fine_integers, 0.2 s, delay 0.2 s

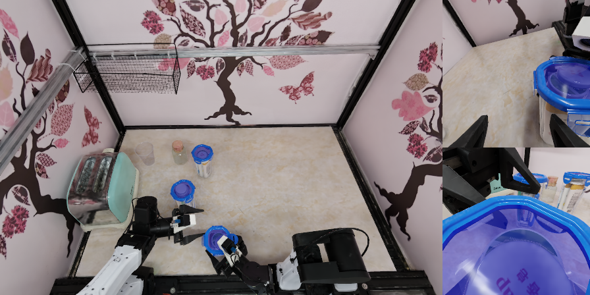R 122 74 87, 69 70 -18, 71 -70 4, 76. L 174 124 139, 22 -94 -27, -95 -14 -28, 70. Camera -124 55 875, 64 0 -77, -2 -100 -1
12176,7401,8701,-19313,-8499,-16351,7599,17414,12444,13897,14402,-15411,13919,7018

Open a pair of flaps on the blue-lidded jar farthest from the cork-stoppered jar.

13918,6655,9156,-19748,-7609,-16944,6424,15769,11959,13599,13915,-15253,13052,7214
